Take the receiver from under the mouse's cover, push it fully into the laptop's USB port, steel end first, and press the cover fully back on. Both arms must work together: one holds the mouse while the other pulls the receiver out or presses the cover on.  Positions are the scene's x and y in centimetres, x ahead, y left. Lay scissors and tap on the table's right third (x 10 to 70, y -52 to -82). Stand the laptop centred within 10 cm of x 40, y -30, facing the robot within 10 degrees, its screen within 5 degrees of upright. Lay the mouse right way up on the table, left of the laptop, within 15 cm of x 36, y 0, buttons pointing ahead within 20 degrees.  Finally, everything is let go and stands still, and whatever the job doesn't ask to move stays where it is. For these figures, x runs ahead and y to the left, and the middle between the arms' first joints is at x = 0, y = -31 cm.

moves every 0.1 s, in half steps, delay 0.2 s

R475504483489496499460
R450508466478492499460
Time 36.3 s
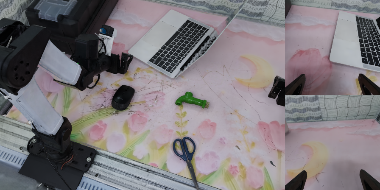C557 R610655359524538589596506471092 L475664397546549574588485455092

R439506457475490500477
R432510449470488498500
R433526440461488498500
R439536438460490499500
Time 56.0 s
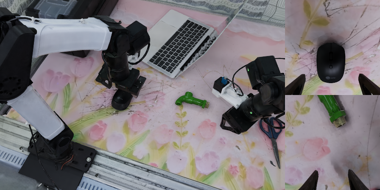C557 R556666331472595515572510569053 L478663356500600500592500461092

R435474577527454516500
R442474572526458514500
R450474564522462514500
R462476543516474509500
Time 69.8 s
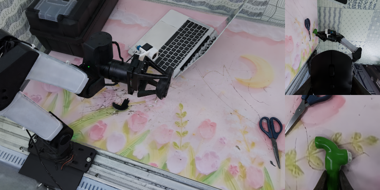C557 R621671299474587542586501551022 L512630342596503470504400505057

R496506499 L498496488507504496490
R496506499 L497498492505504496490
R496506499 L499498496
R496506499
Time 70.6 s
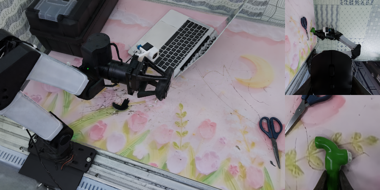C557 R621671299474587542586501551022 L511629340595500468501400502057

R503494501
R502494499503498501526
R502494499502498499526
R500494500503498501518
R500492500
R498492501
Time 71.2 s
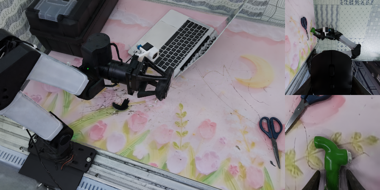C557 R621672299474587542586500551047 L511629340595501468501400501057

R498492501
R494454502
R490418501501500504500
R463408508496502514483
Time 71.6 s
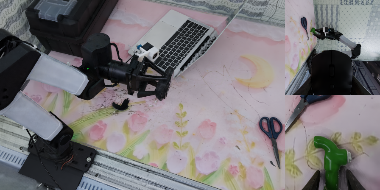C557 R621671299474587542585501552047 L511629340595501468501400501057

R432416512492504526483
R400444515485508543490
R389458517481512551500
R412466515485514543500
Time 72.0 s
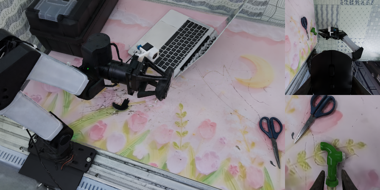C557 R616660301469586539584506554030 L511629340595501468501400502057

R415462518486516541500
R413462519486518541500
R422464518489516535500
R417464518486516541500
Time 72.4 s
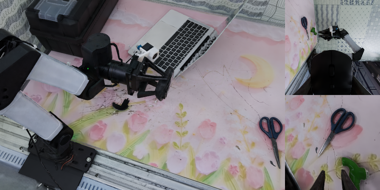C557 R604657304453582533582526550030 L511629340595501468501400502057

R409464518485518543500
R417468516486516541500
R412466515485516543500
R409464518483518544500
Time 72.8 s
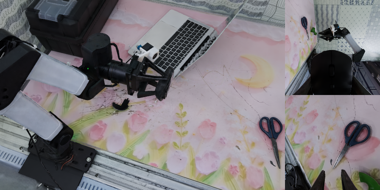C557 R593653308442576530578542546030 L511629340595501468501400502057

R417468516484516541500
R415466516483518542500
R413464519481518544500
R421466516484516539500
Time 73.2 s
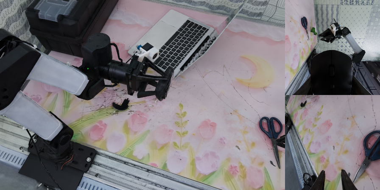C557 R582650310431567528572557539030 L511629340595501468501400502057

R422464518484516541500
R419462523485518543500
R429466522488516538500
R428466524488518538500
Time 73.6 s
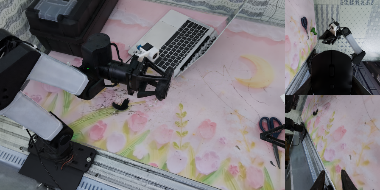C557 R569647313421556524561573532030 L511629340595501468501400502057

R426464530486518541500
R433468527489516537500
R433464531488516540500
R428462537487518542500
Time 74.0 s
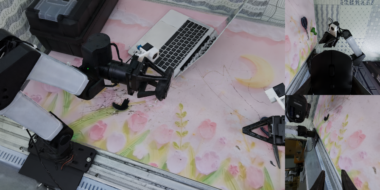C557 R557644315413545523549584524030 L511629340595501468501400502057

R435464533490514539500
R434458537491516541500
R433454546490516544500
R438454540495512540500
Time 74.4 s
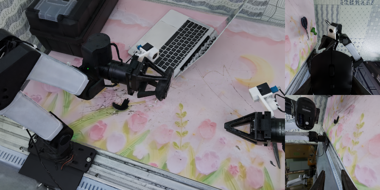C557 R547642317409533526537592513030 L511629340595501468501400502057

R432444548496512544500
R423434552497512547500
R429432545500510542500
R421434546501512540500
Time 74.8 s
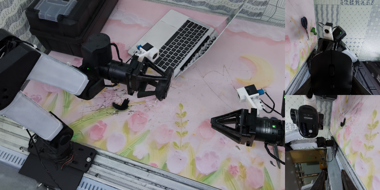C557 R538641320406521527523597503030 L511629340595501468501400502057

R422432544505514539500
R428430542510516535500
R450430538514516529500
R465432535518516523500
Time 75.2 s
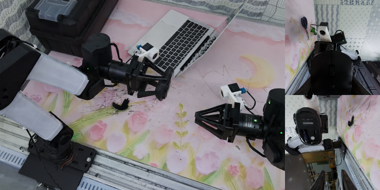C557 R526641323404513525512599494030 L511629340595501468501400502057

R479440530520516516500
R479452526519512513500
R481458524516510509500
R483460525518508509500
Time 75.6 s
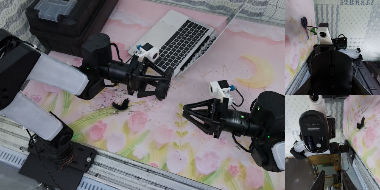C557 R521637325404507528505600494030 L511629340595501468501400502057

R482460523518508509500
R482464521515506507500
R483464518515506507500
R489464518515506507500
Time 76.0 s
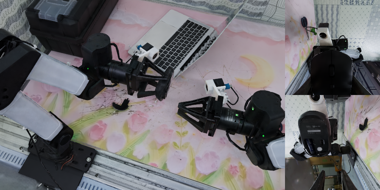C557 R518637327405506530505600494030 L511630340595501468501400502057

R494466515515506507500
R498466513515506507500
R498466511515506507500
R498466511515504507500
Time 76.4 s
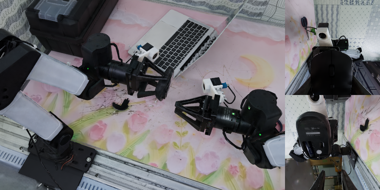C557 R517637328405506530504600494030 L511630340595501468501400502057

R498466511515504507500
R499468509515504506500
R498476507512502504500
R499484503508502504500
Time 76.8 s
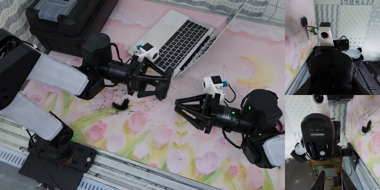C557 R517635329405503532503600498030 L511630340595501468501400502057

R500490500
R500496500
hold
hold
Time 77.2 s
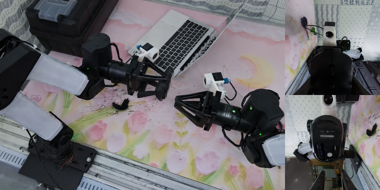C557 R516632329405500533501600502030 L511630340595501468501400502057

R499504498
R499504498
R502504499
R502504499
R502504499
R502504499
R502504499
R502504499
R502504499
R500504500
R500504500
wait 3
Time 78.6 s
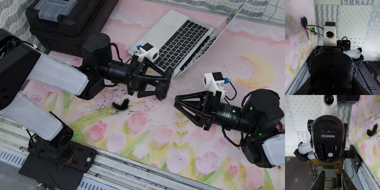C557 R516632329405500533501600501030 L511630340595501468501400502057

R488502502497500503500
R479502507496502506500
R479502507498502505500
R480490509502502506500
R479478513507504508500
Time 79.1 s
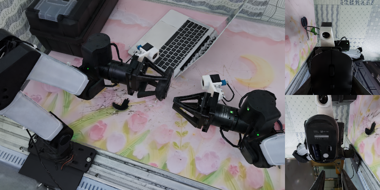C557 R514636329405503532501600495030 L511630340595501468501400502057

R483476512507502508500
R483480512506502506500
R485480511508502506500
R480480511508502506500
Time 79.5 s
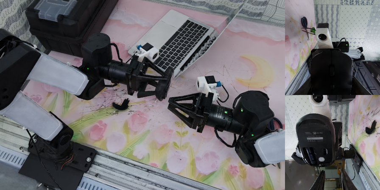C557 R512635330406501533500600494030 L511630340595501468501400502057

R480482511508500504500
R480482511508500504500
R480482511508502504500
R485488507505502502500
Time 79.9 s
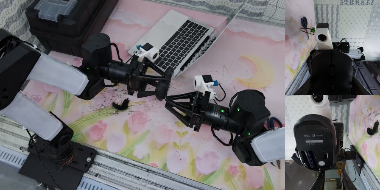C557 R510634331406500533499600495030 L511630340595501468501400502057

R491488505505502502500
R494488506505500502500
R494488506
R493488504505500502500
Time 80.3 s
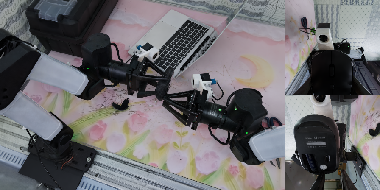C557 R509634331406500534499600496030 L511630340595501468501400502057

R495490504
R496492501
R496494501
R498492501
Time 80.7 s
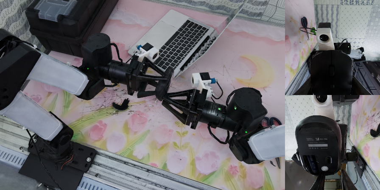C557 R509634332406500534498600496030 L511630340595501468501400502057

R498494501
R500496500
R500496500
hold
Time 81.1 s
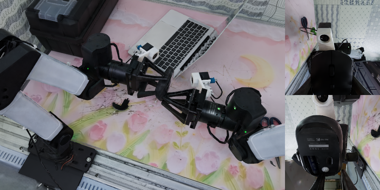C557 R508633332406499533498600497030 L511630340595501468501400502057

hold
hold
hold
R500500500500500500477
R500500500500500500477
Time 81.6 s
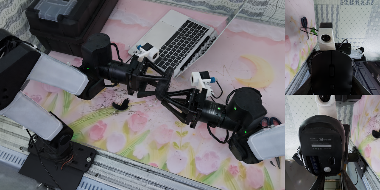C557 R508633332406498534497600498030 L511630340595501468501400502057

R500498500502500499489
R500502500499500498494
R500502500499500498494
R500502500499500498494
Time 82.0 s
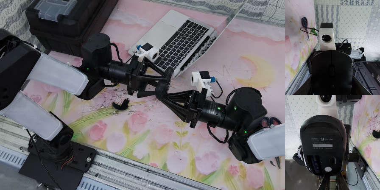C557 R508633332406498534497600498013 L511630340595501468501400502057

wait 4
R508502497
R513502495
R519502494
R524502490
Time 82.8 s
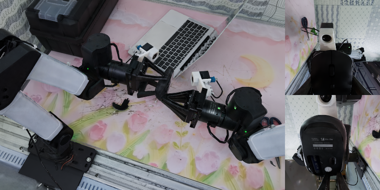C557 R508633332406499534498600498013 L511630340595501468502400502057

R535504486
R545504483
R559508482506498498490
R571510484511494494490
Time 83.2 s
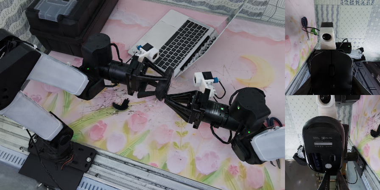C557 R512633331406500534498600497013 L511630340595501469502400502057

R575516496523488486490
R568522502533482478490
R563532506537476473490
R561532511542474469490
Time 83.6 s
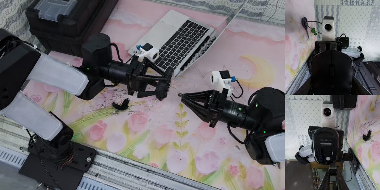C557 R524635334407502536504600504013 L511630340595501469502400502057

R561536511542472469490
R559542507540472467490
R560544503538472468490 L487510498507500515490
R561548500534472469490 L473520496512502530490
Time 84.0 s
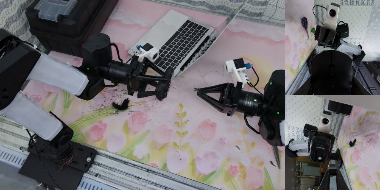C557 R535638341406511531520594527013 L511630340595501468502400502057

R562556496531472473490 L464526493518502540490
R565566493526474472490 L455542492517504549490
R569562491529474473490 L448570484511504562490
R572552494533474472490 L440580480511502568490
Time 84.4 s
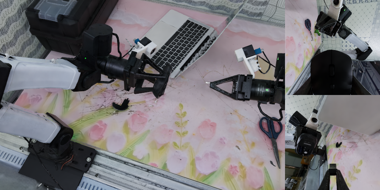C557 R545642348406523526534581548013 L509627341594513469510401491057

R571548497535476471490 L435572476513504569490
R568546496535476471490 L432564473516504566490
R561546494531478473490 L432562473516506564490
R561544500529480473490 L432558474517504562490
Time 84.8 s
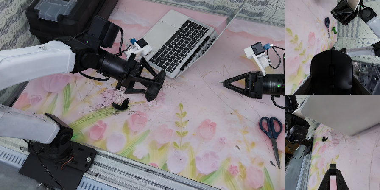C557 R558649353409534524541561568013 L503635341587541471538409484057

R564544508530482475490 L434550480519506561490
R566544513530482475490 L437544481520506559490
R567544515530482475490 L437540483520506559490
R567544515528484476490 L436540486520504559490
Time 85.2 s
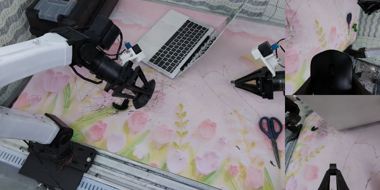C557 R568653358414545524542537583013 L495642339572565474560424476057

R564546514526484476490 L435538488520504559490
R564546514526486476490 L434536491520502559490
R554550511521488480490 L434534493520502559490
R547552509518490483490 L432534493520500559490
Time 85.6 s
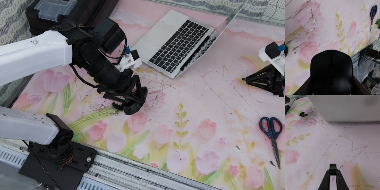C557 R579658363420554527539512591013 L489647337552583480576444467057

R534558505511492490490 L431532496521498561490
R524562502505496496490 L430532499521498561490
R513564495 L428530499521496561490
R508562493498502505490 L427532502521496562490
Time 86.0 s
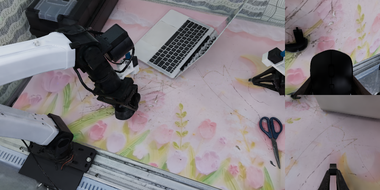C557 R585664366424559529534499594013 L483652335530595488585468459057

R503548490494502506490 L437534502517496549490
R499536485492504509490 L449536505513494538490
R498528482489504510490 L457534504507494527490
R495524480489504510490 L461538498504496524490
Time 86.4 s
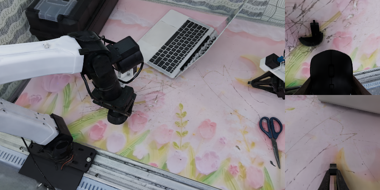C557 R587669367425559530533494594013 L478656335512599496590488457057

R495524480487504511490 L465534497503498520490
R495524480487504511490 L469532496502500518490
R495520480487504511490 L469528496502500518490
R495510485491504510490 L471530495502500518490
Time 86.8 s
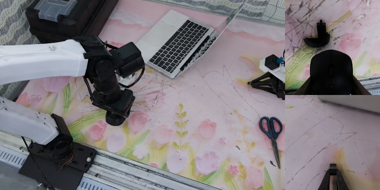C557 R587671367425559529533495594013 L476660336508600498591492458057

R495500491494502508490 L471526495502500518490
R495494498498502505490 L471522495501500516490
R496494499 L471516495501500516490
R496496499 L468512494501500515490
